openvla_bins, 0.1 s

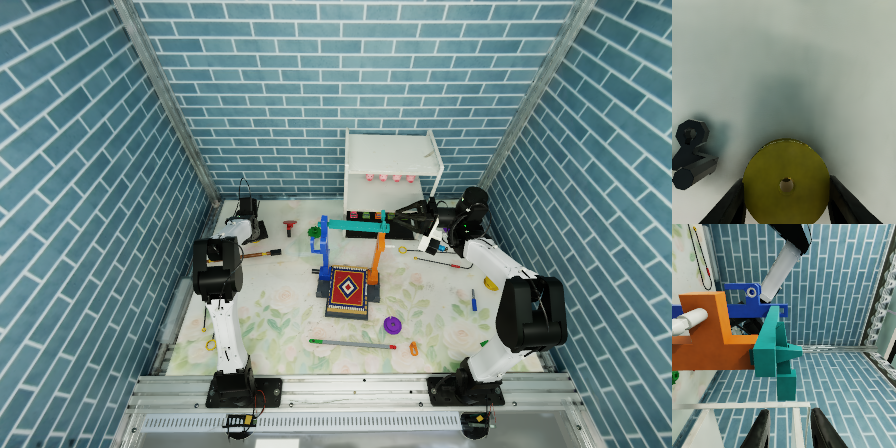R 173 -21 756, -100 -3 0, 1 -61 -79, 30. L -320 46 1083, -18 18 97, 93 -29 23, 55. Camera 892, 0 -63 -78

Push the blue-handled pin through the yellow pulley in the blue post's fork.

128 128 128 128 128 128 81 128 128 128 128 128 128 40
